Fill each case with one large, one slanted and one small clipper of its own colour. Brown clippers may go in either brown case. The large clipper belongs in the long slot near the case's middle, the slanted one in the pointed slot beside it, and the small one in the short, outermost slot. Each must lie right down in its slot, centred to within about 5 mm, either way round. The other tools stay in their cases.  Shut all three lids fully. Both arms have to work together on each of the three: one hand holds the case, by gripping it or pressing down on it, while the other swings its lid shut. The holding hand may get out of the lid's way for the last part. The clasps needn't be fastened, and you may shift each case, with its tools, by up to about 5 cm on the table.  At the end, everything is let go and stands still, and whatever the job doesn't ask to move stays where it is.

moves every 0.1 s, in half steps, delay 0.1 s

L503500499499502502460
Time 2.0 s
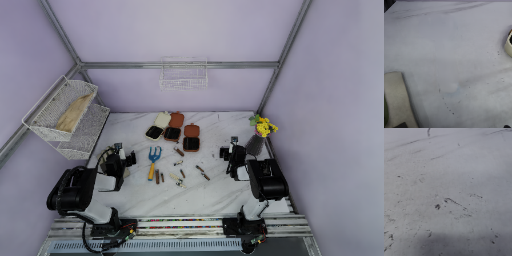C551 R558710383503546589600497498094 L398706373484540590599506515095

L507498497495504504460
L515498495490510508460
L522492494486516512479
L534484494483526518489
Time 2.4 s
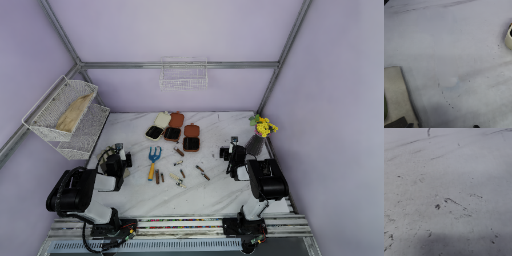C551 R558710383503546589600497498094 L398708372485543589599508513041

L540482496479532523500
L547484496476538525500
L549490492471540525500
L549494488468542525500
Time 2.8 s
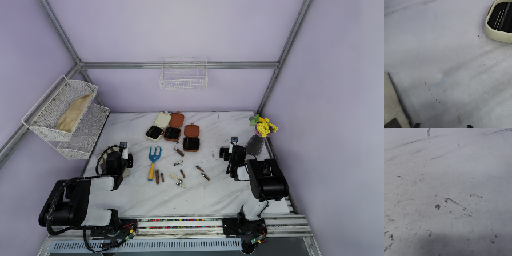C551 R558710383503546589600497498094 L404705371493550586598517498036

L551494484468544525500
L552494482470546526500
L552496480471548525500
L552496480472548523500
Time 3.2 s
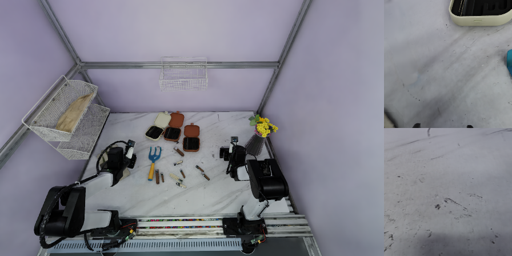C551 R558710383503546589600497498094 L411704370503562578593527475036

L552494480473550521500
L553492481476552521500
L552492480477552519500
L553496478477552519500
